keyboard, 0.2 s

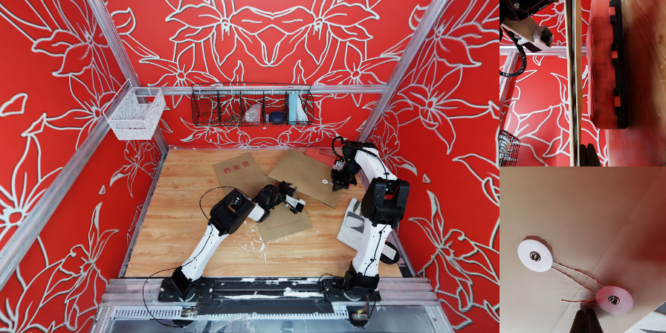R 387 778 521, -18 98 -7, 98 17 -14, 0. L 219 799 555, 82 2 57, 0 100 -2, 3. Camera 881, -1 76 65, 100 1 0

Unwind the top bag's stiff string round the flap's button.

L> x3
